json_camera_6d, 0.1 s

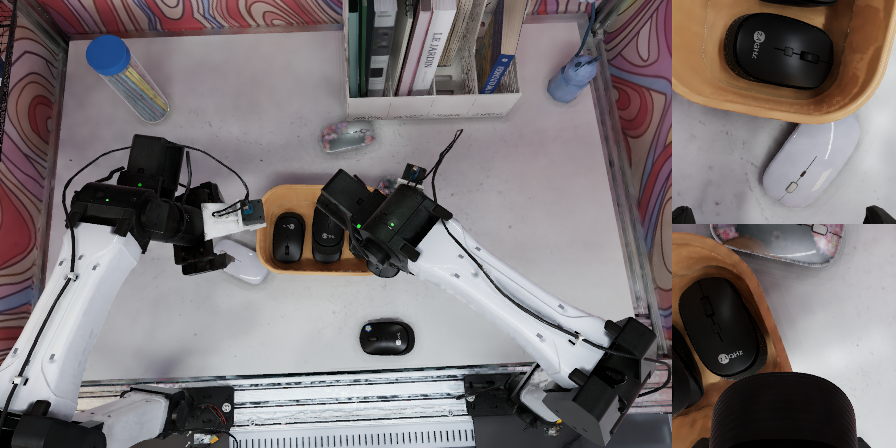R 87 33 708, 11 10 99, 93 33 -14, 59. L -183 16 721, 34 15 93, 17 96 -21, 83. Camera 834, 0 -22 -97
{"right": {"position": [0.087, 0.033, 0.708], "rotation": [0.344, -0.938, 0.054, 0.932, 0.334, -0.140], "gripper": 0.059}, "left": {"position": [-0.183, 0.016, 0.721], "rotation": [0.926, -0.227, -0.301, 0.167, 0.963, -0.211], "gripper": 0.083}}

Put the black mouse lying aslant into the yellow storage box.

{"right": {"position": [0.068, 0.031, 0.696], "rotation": [0.166, -0.985, 0.049, 0.981, 0.160, -0.114], "gripper": 0.018}, "left": {"position": [-0.196, 0.028, 0.718], "rotation": [0.927, 0.036, -0.373, -0.127, 0.966, -0.223], "gripper": 0.084}}
